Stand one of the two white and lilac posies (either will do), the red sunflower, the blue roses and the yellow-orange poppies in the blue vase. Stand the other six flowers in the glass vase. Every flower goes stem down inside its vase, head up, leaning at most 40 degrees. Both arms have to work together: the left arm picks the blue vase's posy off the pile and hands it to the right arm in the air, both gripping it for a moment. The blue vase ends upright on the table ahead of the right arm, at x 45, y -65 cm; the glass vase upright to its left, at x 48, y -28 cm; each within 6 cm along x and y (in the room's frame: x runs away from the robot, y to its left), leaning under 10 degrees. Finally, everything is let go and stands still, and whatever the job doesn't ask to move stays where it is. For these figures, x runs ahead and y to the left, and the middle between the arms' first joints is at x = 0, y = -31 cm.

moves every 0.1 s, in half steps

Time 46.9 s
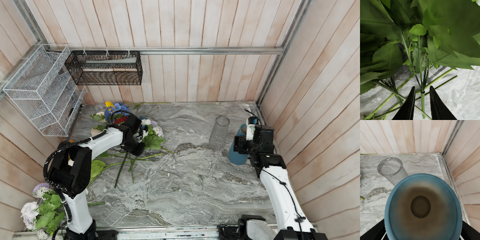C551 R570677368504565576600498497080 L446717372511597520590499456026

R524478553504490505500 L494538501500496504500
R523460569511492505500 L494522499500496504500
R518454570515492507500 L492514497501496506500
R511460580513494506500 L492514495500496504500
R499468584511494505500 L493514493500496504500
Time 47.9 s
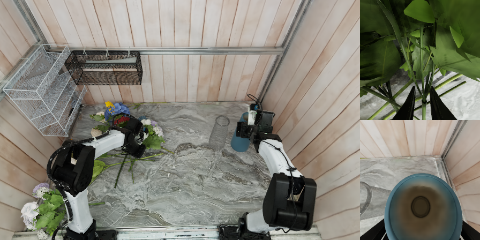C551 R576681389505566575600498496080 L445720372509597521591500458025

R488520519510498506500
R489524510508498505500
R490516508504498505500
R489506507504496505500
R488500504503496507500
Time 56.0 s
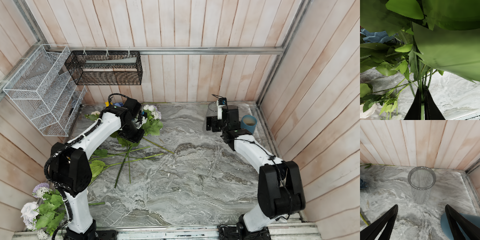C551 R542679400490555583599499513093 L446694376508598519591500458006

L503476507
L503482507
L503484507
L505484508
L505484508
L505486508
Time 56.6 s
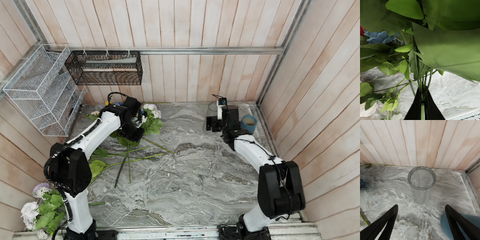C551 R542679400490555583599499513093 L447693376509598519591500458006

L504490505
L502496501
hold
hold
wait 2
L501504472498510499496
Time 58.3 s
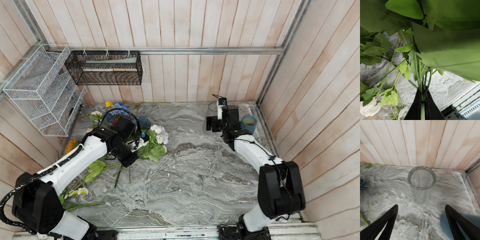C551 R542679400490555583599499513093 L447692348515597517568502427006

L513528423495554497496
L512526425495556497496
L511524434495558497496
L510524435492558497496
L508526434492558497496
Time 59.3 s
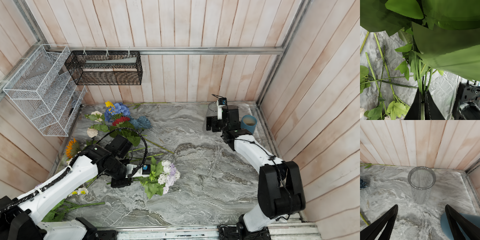C551 R542679400490555583599499513093 L448694326523597507509505401006

L504554437487550499496
L503576446487540499496
L503592462487526499496
L508586479490516496496
L513576491493510493496
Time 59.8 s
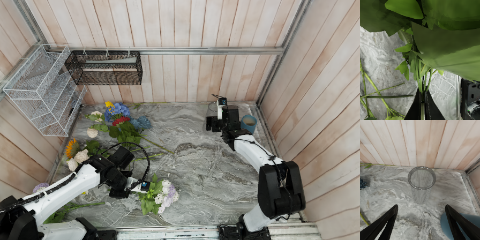C551 R542679400490555583599499513093 L447706318522598500487502401006

L513568494493506493496
L513560491492506495496
L511548490490504496496
L509542489489504495496
L507542485488504497496
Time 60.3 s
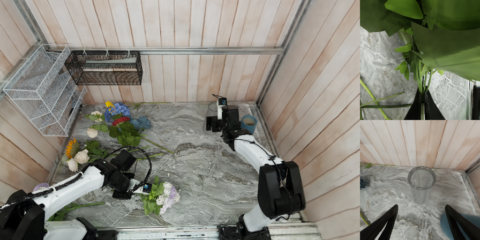C551 R542679400490555583599499513093 L449712320523597502486505401006

L503544480488504497496
L502544478487504499496
L502544478487502499496
L503542480487502499496
L501538479487502499496
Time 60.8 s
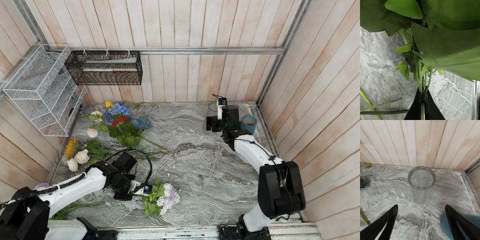C551 R542679400490555583599499513093 L449716320524597502486505401006

L501532479487502499496
L502528478487502499496
L500526477484502499496
L499526476484502499496
L498526473484502499496
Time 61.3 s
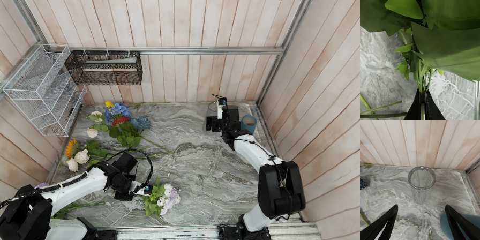C551 R542679400490555583599499513093 L449718320524597500486504401006

L498520477487502499496
L500510486491502499496
L501504494
hold
hold
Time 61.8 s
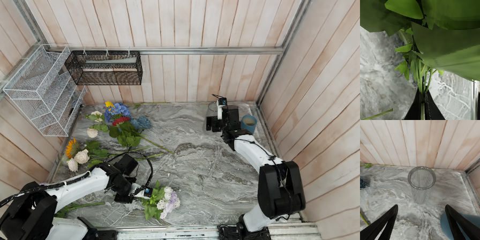C551 R542679400490555583599499513093 L449720317524597495484499401006

hold
hold
hold
R497514527 L500500500500500500526
R496530552 L500500500500500500526
R497532554 L500500500500500500518
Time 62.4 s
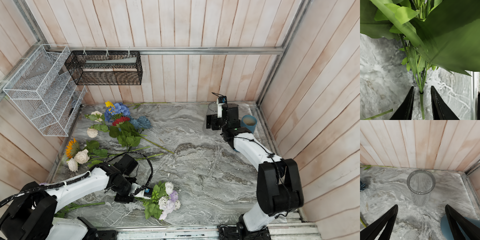C551 R542679403490555583599499512093 L449720317525597495484499401030

R494548558
R492548559
R490536562 L496470502
R490532557 L493440503
R491530549 L492412505
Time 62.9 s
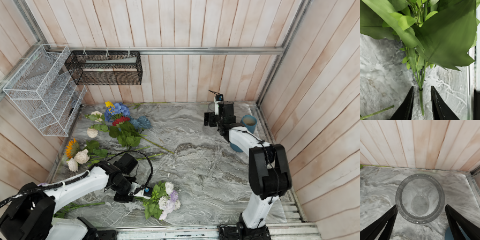C551 R541686412491556582599499512093 L449716317524597495484499401030

R493524538 L494420506
R494520525503498502495 L488422497
R495516516502498501495 L480422490
R497514512502498501491 L481408493496496502500
R497516512502500501491 L482398498499490502500
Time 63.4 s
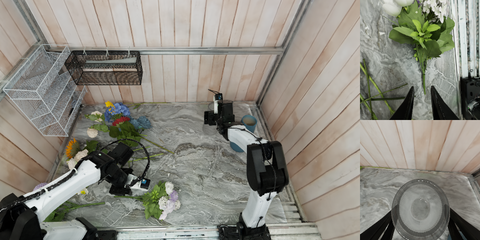C551 R541687415490555583599499513084 L449700320526597497484501401030

R497516512502500501491 L479400496499484502500
R496516510500500500491 L475420499496472502500
R499510506500500500491 L472438499495462504500
R498502503500500500491 L473460505495452504500
R499498502500500500491 L475472510497446505500
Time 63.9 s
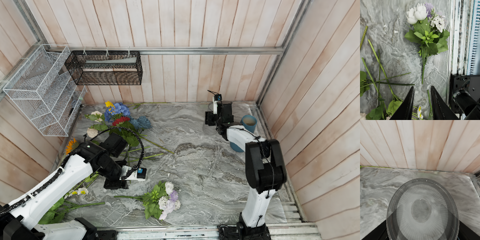C551 R540689416489555583599500513072 L446688321526597499501499400030

R499486502500500500495 L474476519500442504500
R500472500500500500495 L474474526504438505500
R500460500500500500495 L476472530507436504500
R500448500503500499506 L475472532507436504500
R500450500 L474472533507436504500
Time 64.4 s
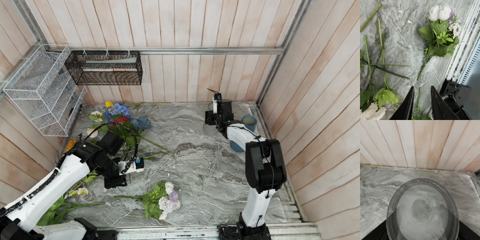C551 R540689416489558581599500513072 L444687323524597503530496405030

R501450503509500501500 L473472535507436504500
R500452504511500502500 L475474536507436504500
R500450504511500502500 L475474536508434505500
R500452504511500502500 L476476539508434505500
R500452504511500502500 L476476542508434505500
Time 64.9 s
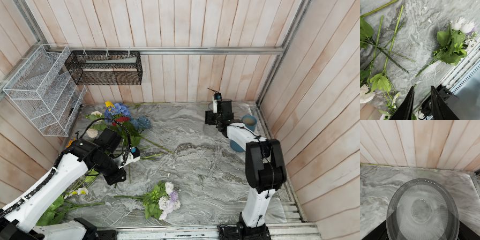C551 R541689416489559580599500513072 L441684326520598510561496421030

R500452504511500502500 L478480547507434504500
R500452504511500502500 L477484552506434506500
R500454504512500503500 L478488554506434506500
R499456506512500503500 L479488556506434506500
R500460507512500503500 L478488557506434506500
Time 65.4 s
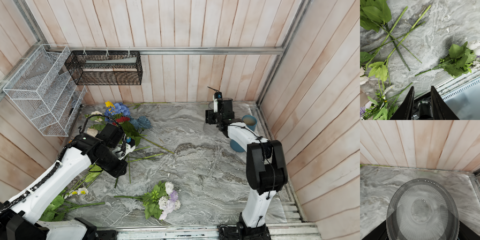C551 R541686415489559580599500513072 L439684333512598513586496450030

R499472509511500502500 L477488559506434506500
R499484509507500500500 L477488559507434507500
R500494507 L478488557507434507500
R499496506 L478488557507434507500
R499496506 L477488556507434507500
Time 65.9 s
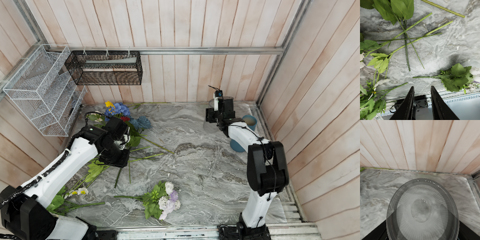C551 R541683416489556582599500513072 L438684341505599514598497483030

R500498504 L474490552507436507500
L474490545506444506500
L476488539505450508500
R500504500 L478488528506464509500
R500506500 L478488524505468508500
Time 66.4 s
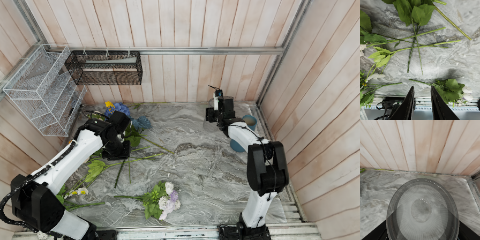C551 R541682416489555583599500513072 L437684347501599514600497509030

R500506500 L476490523505468508500
R500506500 L476490527504466509500
R500506500 L475492529504464509500
R500506500 L476492523504472509500
R500506500 L476490516504480509500
